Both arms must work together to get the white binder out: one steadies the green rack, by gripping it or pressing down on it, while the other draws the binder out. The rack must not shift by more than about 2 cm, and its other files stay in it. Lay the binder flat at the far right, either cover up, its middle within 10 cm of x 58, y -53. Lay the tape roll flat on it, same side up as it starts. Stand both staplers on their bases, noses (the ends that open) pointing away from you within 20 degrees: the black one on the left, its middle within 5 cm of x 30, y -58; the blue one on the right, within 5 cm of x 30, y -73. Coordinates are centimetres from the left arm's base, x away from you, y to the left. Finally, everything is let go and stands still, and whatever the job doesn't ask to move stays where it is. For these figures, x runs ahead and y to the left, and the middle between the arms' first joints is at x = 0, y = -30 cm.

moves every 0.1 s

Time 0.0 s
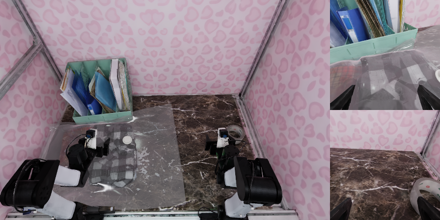C550 R564698375498521598600495503095 L415701374513530594598508484094

R488499505498499504494
R476498510495498508494
R461495517492496514490
R456490522491497518493
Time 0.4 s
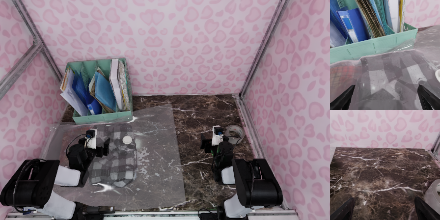C550 R554697378490525596600502509085 L415701374513530594598508484094

R447492526487497523485
R439498527482497527488
R433500528479497529483
R431505528477497530489
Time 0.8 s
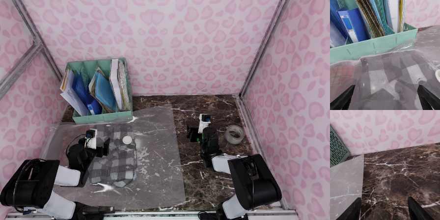C550 R532691388475532591595528517064 L415701374513530594598508484094

R431509527475497530483
R431509526475497530489
R428505526476496530483 L502492505499497498500
R425501526477494531489 L504484509498493497500
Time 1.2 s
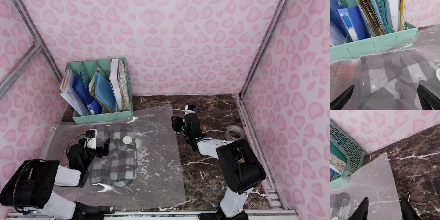C550 R510691398460540582582556512043 L415701374512532594599508485094

R423500526477493531483 L515469527498490495484
R423499525477492532489 L526456544499488495484
R422498525477492531483 L535461557497486494475
R421498524478491531489 L538475560494484494483
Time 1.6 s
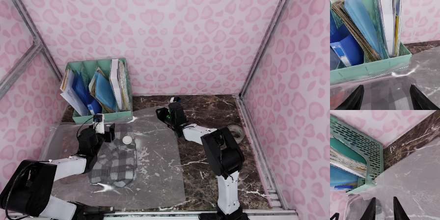C550 R486690409442539571560580505022 L428686389508528596600503491067

R422497523478491531485 L529499566491483495480
R424497521479491530490 L519513570490483495489
R437498516481493525492 L502519565492483495494
R449498511484494520500 L494518558494484495500
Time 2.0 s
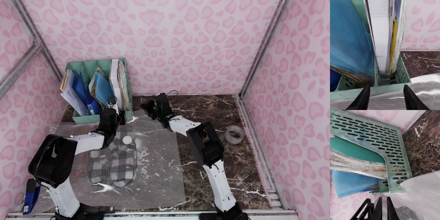C550 R464688418427532560536593494006 L437689411497536593600499503052

R460498508486495516493 L490514541496488496500
R465498508489495514495 L490509529498492498500
R476500505492496510500 L490504515499494499500
R485504500494497506500 L492500509500496499500
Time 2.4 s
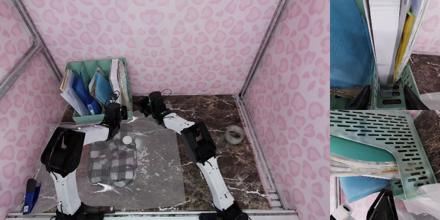C550 R455687421421527556523596486000 L435693420492539592599497510052

R492505497496498502500 L495497506501497499500
R493503498498498501500 L496497506
R494502498 L496496506
R494501499 L495496506
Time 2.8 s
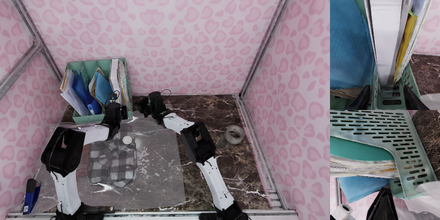C550 R454687420421528554522596484000 L435692420492539592599497511052

R494502499 L496497505
R496502499 L497499502
R498503499
hold
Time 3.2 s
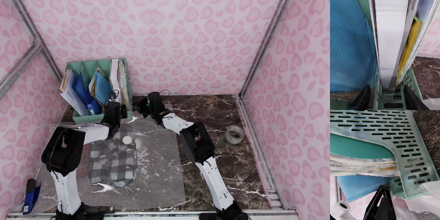C550 R453688420420527553522596484000 L434692421490538592599496512052

hold
hold
R495504502 L501501504
R490507503 L501503508
R481515505 L501504512
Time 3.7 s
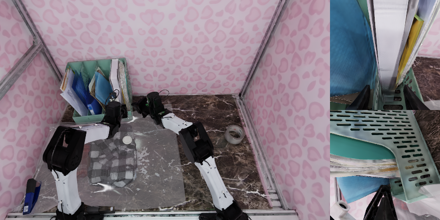C550 R451689421419527553522596485000 L434693422490538592599496513052

R475520506 L501504514
R480522505 L499502516
R488522504 L499500517
R499519504499503499500 L498500518
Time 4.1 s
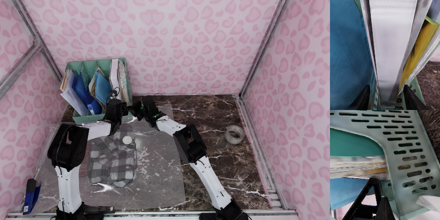C550 R444697421418528551523596484000 L433693428488537592599496514052

R503513505500503500500 L499501517
R503508505501503501500 L501502515499503500490
R503511505501503500500 L502503512498503500490
R503511504 L503503507498503501494
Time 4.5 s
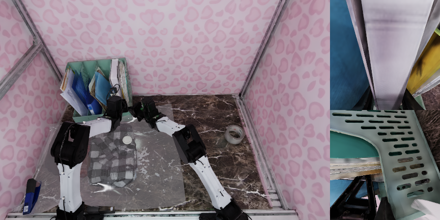C550 R444698421418527551522596484000 L433693433489537592599495514042

R503511503 L501504504498502501500
R504511503 L500504502
R504511503 L500504502
R504511503 L500504501
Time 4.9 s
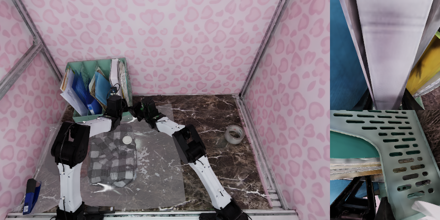C550 R444698422418526552521597485000 L433693433489537592599495514042

R504511502 L500504501
R504511502 L500504501
R503511501 L500504501
R503511500 L499504501
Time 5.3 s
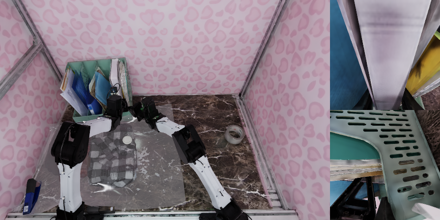C550 R444698422419525553521597486000 L434693433489537592599496514042

R503510500 L499504501
R503510499 L499504501
R502510499497500498500 L499504500
R502510499497500498500 L499504500
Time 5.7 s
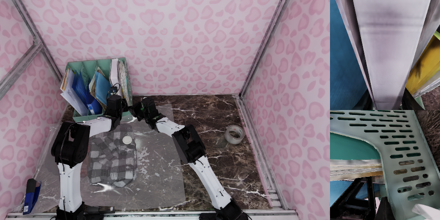C550 R444698422419524554520597487000 L434693433489537592599496513042

R502510498497500498500 L499504500
R501510498497500498500 L499504500
R501510498497500498500 L499504500
R501510498497500498500 L499504500
R502510498497500498500 L499504500
R501509498497500498500 L499504500
R501509498 L499504499
R501508498 L499504500
R501508499 L499504500
R501508498 L499504500
R501508498 L499504500
R501508498 L499504499
R501508498 L499504500
R501508499 L499504500
R501508499 L499504500
R501508499 L499504500
R501508498 L499504499
R501508498 L499504500499500500460
R501508498 L499504500499500500460
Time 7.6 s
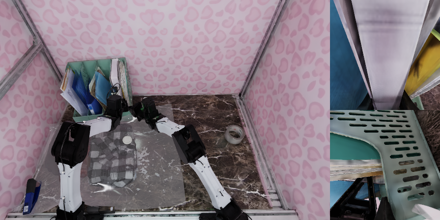C550 R444698422419524554520597486000 L434693433491537592599496512034

R501508498 L498503499499500500467
R501508498 L498503499499499500467
R501508498 L498503499499499500467
R501508499 L498494498
R501508498 L498486497
R501508498 L498487497
R501507498 L498487497
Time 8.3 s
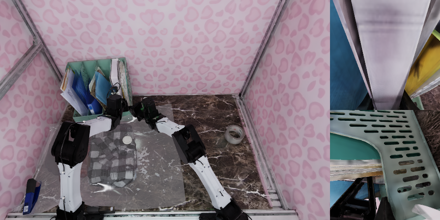C550 R444698423420524554520597486000 L434693433491538592599496512034

R501508498 L498487497
R501508498 L498487497
R500508498 L498487497
R500508497 L498487497
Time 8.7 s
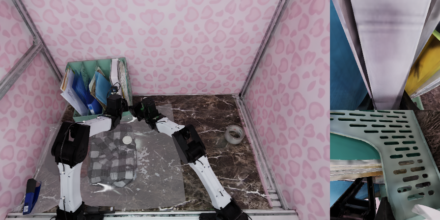C550 R444698423420524554520597486000 L434693434491539592599496512034

R500507497 L498487497
R500507498 L498487497
R501508498 L498487497
R501508498 L498487497
R501508498 L498487497
R500507497 L498487497
R500507497 L498487497
R500507497 L498479496502500501490
R501508498 L498470495504500501490
R501508498 L498454494507500501490
R501508498 L498438492509500501490
R500507497 L498423491512499501490
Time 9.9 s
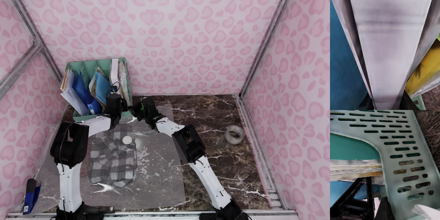C550 R444698423420524554520597486000 L433692433490541591599498512034

R500507497 L500409491516499501490
R500508497 L502396493521499500490
R501508498 L501386494524499499490
R501508498 L501389495525498498490
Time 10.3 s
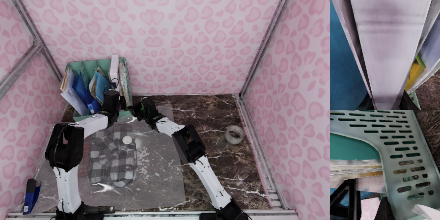C550 R444698423420524554520597486000 L433683431491539592600500510034

R501507498 L501396495524498498490
R500508498 L502412495521498497490
R500508497 L502425494519498497490
R500507497 L502432494517498497490
